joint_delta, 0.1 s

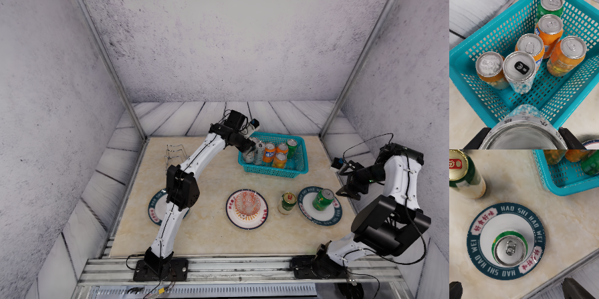R joints -37 89 86 -87 -25 -99, 257 -410 219, 28 33 -90, 86 -50 9, 88. L joints -33 134 138 -53 16 16, 478 -62 216, 38 -57 -73, -82 -57 1, 57. Camera -139 55 875, 67 0 -75, -1 -100 -1

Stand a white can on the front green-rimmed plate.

R500500500500500500501 L506472488553526489488
